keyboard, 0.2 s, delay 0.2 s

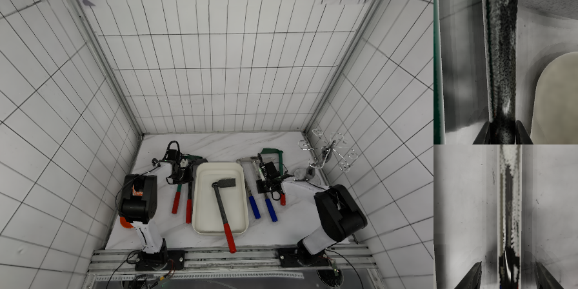R 238 873 436, -7 91 41, 99 0 17, 49. L -156 868 473, 39 90 22, 91 -40 3, 22. Camera 896, -1 77 64, 100 1 0

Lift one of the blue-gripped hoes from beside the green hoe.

R> a1 r1 s1 L> a4 r24 w5 i1 q1 l7 x22
